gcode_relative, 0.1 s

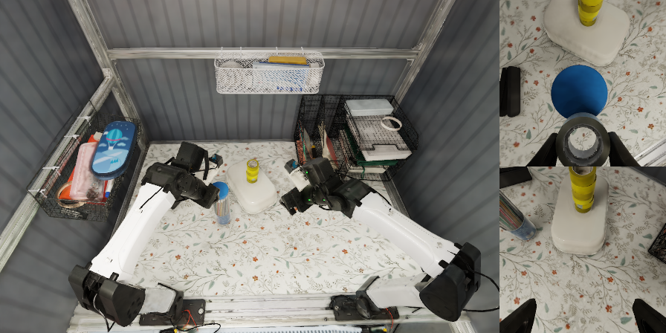R 298 -88 211, 51 38 -77, 60 -80 0, 89. L 285 180 240, 38 -25 -89, -56 -83 0, 47. Camera -133 62 889, 63 -1 -77, -2 -100 0

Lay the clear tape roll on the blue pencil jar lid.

T1 G91 G1 X-0.3 Y-0.1 Z-0.4 A0.0 B0.0 C0.0 S89.6
T2 G91 G1 X0.0 Y0.0 Z0.0 A0.0 B0.0 C0.0 S1.9
